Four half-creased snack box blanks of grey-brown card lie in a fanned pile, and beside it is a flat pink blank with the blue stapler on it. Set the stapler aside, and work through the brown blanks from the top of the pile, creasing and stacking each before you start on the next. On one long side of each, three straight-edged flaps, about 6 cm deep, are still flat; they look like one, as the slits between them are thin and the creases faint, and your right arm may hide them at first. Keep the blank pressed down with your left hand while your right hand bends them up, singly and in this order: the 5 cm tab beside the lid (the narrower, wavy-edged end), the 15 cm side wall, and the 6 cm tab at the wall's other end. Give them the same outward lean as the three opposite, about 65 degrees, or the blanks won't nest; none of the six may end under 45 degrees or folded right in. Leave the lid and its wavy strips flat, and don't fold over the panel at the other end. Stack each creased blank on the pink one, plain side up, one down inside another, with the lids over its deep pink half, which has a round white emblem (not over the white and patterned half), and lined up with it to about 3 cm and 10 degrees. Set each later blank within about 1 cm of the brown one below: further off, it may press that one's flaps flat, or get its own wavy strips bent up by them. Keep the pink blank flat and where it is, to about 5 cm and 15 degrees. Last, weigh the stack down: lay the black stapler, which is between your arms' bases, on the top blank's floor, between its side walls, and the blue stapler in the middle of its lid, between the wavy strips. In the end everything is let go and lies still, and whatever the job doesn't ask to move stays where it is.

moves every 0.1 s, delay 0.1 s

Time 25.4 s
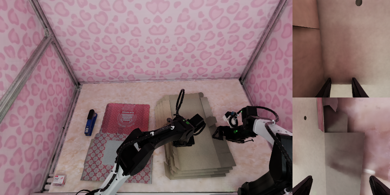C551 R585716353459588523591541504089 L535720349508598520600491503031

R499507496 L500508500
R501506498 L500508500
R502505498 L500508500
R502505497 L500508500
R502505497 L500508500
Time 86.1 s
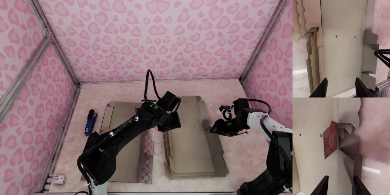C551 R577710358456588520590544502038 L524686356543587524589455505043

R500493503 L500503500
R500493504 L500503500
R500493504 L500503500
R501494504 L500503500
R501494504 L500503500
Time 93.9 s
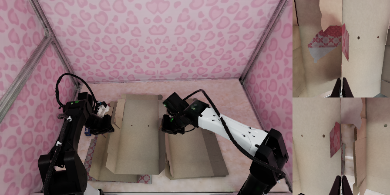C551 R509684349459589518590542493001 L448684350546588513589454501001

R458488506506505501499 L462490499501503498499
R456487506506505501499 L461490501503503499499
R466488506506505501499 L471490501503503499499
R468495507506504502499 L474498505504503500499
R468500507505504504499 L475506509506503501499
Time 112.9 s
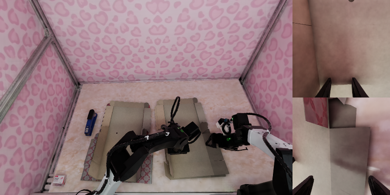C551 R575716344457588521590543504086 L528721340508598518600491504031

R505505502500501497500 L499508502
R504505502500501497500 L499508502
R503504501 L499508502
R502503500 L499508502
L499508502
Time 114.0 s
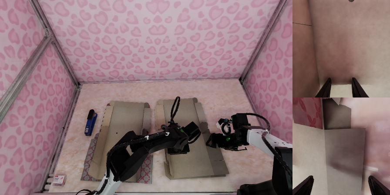C551 R575718344460589521592540503086 L528721340508598518600491504031

R487498501 L499508502
R491496502 L499508502
R494494502 L499508502
R493488501501500503500 L499508502
R493483501501499505500 L499508502
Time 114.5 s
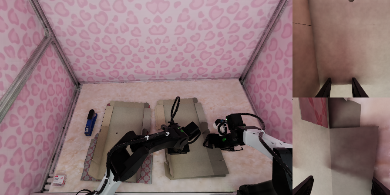C551 R572719344462590520592538503086 L528721340508598518600491504031

R489475501501499507500 L499508502
R484466501501499509500 L499508502
R478461500501499510500 L499508502
R472460500501499512500 L499508502
R467464499500498512500 L499508502
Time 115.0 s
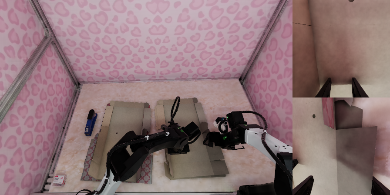C551 R571713344462590521592539502086 L528721340508598518600491504031

R463468499500498513500 L499508502
R469474499500498511500 L499508502
R481478501501500508500 L499508502
R489480504502501506500 L499508502
R491481505503501505500 L499508502
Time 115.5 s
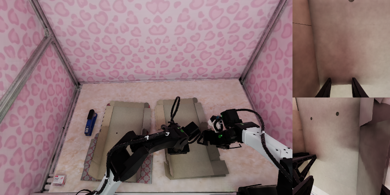C551 R562708343455587519589546502086 L528721340508598518600491504031

R493483505503500504500 L499508502
R494483505503499504500 L499508502
R508486498501499503500 L499508502
R521487491499499503500 L499508502
R523490488498499502500 L499508502
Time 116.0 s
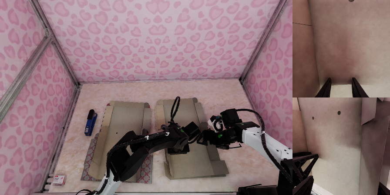C551 R563707342454587518588547501086 L528721340508598518600491504031

R524494478499497500500 L499508502
R521497470500495499500 L499508502
R518499469500495499500 L499508502
R518505462499496498500 L499508502
R517509458498495497500 L499508502
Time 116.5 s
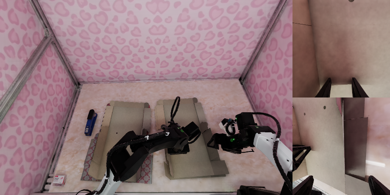C551 R572705337455587520589546499086 L528721340508598518600491504031

R515509462498496498500 L499508502
R514510463501496496500 L499508502
R513512465502496495500 L499508502
R510511469502496496500 L499508502
R504515480503496496500 L499508502
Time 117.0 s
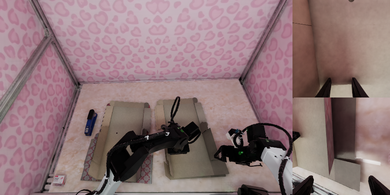C551 R579708323459588522591542501086 L528721340508598518600491504031

R497519489504496497500 L499508502
R496520493504497497500 L499508501
R497515496503498498500 L499508502
R499511499501500499500 L499508502
R499511498 L499508502
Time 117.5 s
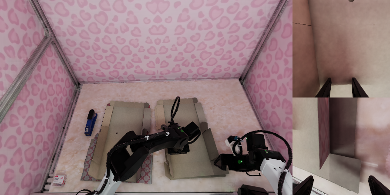C551 R578713319460588525591540506086 L528721340508598518600491504031

R499511496498501499500 L499508501
R499512495 L499508502
R499511495497501500500 L499508502
R499511494497501500500 L499508501
R499509496 L499508502
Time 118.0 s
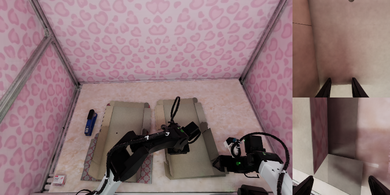C551 R577716318460588524591540505086 L528721340508598519600491504031

R500507496 L499508502
R500505497 L499508502
R501504497 L499508502
R501504497 L499508502
R501505497 L499508501
R501504497 L499508502
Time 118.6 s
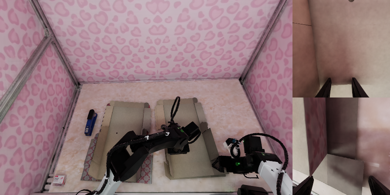C551 R577717318459588524591541505086 L528721340508598519600491504031

R501503498 L499508502
L499508502
L499508502
L499508501
R495500500 L499508501
R490500500 L499508502
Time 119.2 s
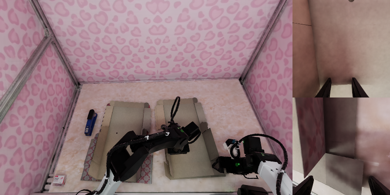C551 R577718317460589523591540504086 L528721340508598519600491504031

R487500500 L499508502
R488499501 L499508502
R491497501 L499508502
R494495501 L499508501
R497491502500502501500 L499508502
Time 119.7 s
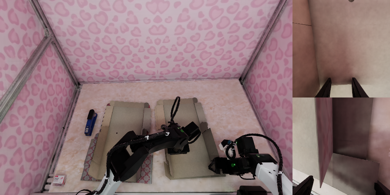C551 R573718316460589520591540505086 L528721340508598519600491504031

R497488502500501502500 L499508502
R493479502501501504500 L499508502
R489470503501501506500 L499508501
R482464502501500507500 L499508502
R477463500500499509500 L499508502
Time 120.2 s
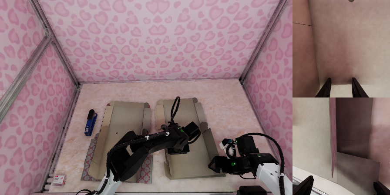C551 R572715316459589521591541503086 L528721340508598519600491504031

R476470500500499509500 L499508502
R479477500500500508500 L499508501
R483483500499501507500 L499508501
R485483502501501506500 L499508501
R487483504502501506500 L499508502
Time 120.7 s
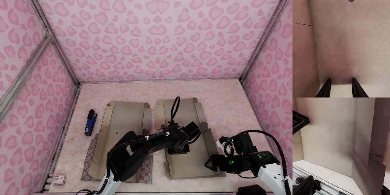C551 R566709315455587520589545504086 L528721340508598519600491504031

R487483504502501505500 L499508502
R488482506503501505500 L499508501
R490483507504500504500 L499508501
R493484508504501504500 L499508501
R494485508504500503500 L499508501
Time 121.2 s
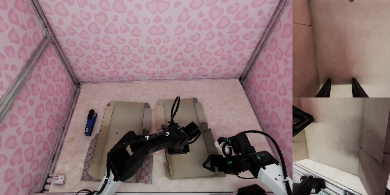C551 R563708314453586519588547502086 L528721340508598519600491504031

R494485508505500503500 L499508501
R494485508505499503500 L499508502
R495486508505499503500 L499508502
R496488507504499502500 L499508502
R497492504503499502500 L499508501
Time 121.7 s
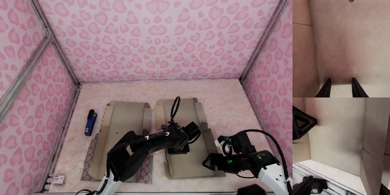C551 R562705316452586521588548503086 L528721340508598519600491504031

R497496502 L499508501
R498498501 L499508501
L499508501
L499508501
L499508502
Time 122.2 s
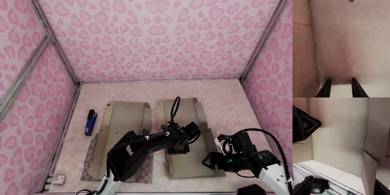C551 R562704316451584522587549504086 L528721340508598519600491504031

L499508501
L499508501
R515499499 L499504502
R530499498 L499499502
R528500496 L499499502
R522500492497495499500 L499498501
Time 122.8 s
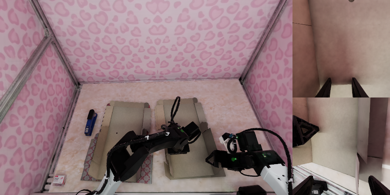C551 R568703319452584527587550500086 L528721340507598518600492504031

R517499492497492500500 L499496501
R515498507498494500500 L499495501
R508499518501494499500 L499493501
R500500526503493498500 L499492502
R501499533506496498500 L499491502
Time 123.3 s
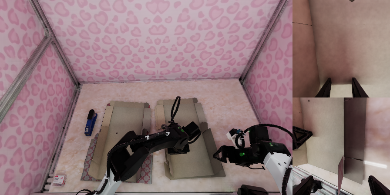C551 R575702323453584525588548502086 L528721340507598518600492504031

R502499539504498498490 L501477502
R502500542501499498490 L503463502
R501501533499500498494 L503462502
R502502528498501497493 L502457500
R503503524497502497493 L498455497
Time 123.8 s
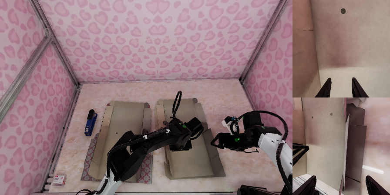C551 R575701339452584525587548508075 L530713341507598519600492504031

R504504527496502496500 L500446497
R505505519496502496500 L499456497
R505505520497502496493 L486465504501499497500
R505505523497502496493 L473473511500499494500
R505505530497502496500 L467468518501499490500
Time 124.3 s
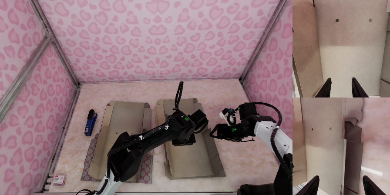C551 R575701350453585525588547507066 L531701342508598519599491504031

R504505523498502496500 L475464520503500487500
R501509511498502497487 L484462518505501484507
R497512501498501497487 L490468513505503484507
R496515498498501498493 L493473510504504484500
R496517497497502498500 L494474511504503485500
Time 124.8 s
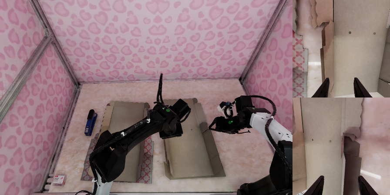C551 R575701359454585527588546508052 L520694349517597520598481509038

R499517494496502498500 L497476510505503487500
R499521488494502498486 L502479505505503487505
R500522485492502497486 L505482501505503487505
R499523483491502497492 L506483500505503487500
R500522484491502497500 L505481502505502487500
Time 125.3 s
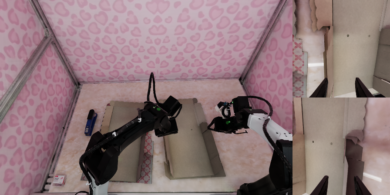C551 R572702360453584528588546509039 L517692351528594520595470508042

R500523483491502498500 L506480504506502487500
R501523483491502498500 L506480504506502487500
R500521483492502498500 L505480503506502488500
R501518485493502497500 L505480503506501490500
R502516486493501497500 L505480503505501491500
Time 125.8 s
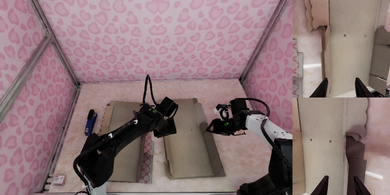C551 R571705358453585525588547507038 L518693351535591521592463508042

R503514487494501497500 L505480503505501492500
R504514488494501497500 L504481502505501493500
R504514488494502497500 L502482502504501494500
R504514488494502497500 L502484502504501495500
R503513489494501498500 L502490502503501497500
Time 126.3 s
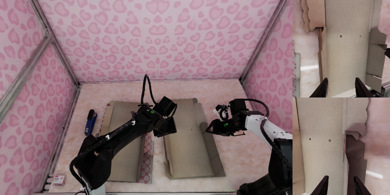C551 R571706358454585524589546506038 L518689351540589523590458507042

R502508492496501499500 L502497501
R501504495
R500502496 L500502499
R500500497 L500502499
R500499498 L500502499
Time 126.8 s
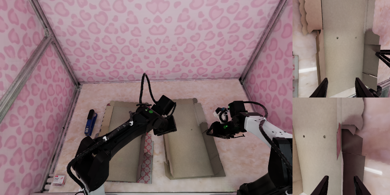C551 R572709356455587521589545504038 L519687352542587525589456505042

L500502500
L500502499
L500502499
L500502500
hold
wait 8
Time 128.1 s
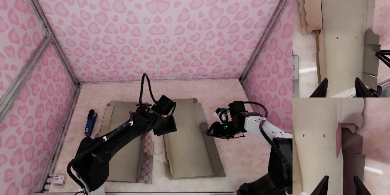C551 R572709355455587521589545503038 L519687352542587525589456505042

hold
hold
hold
hold
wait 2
R500501500500500500462 L498501501500500499500
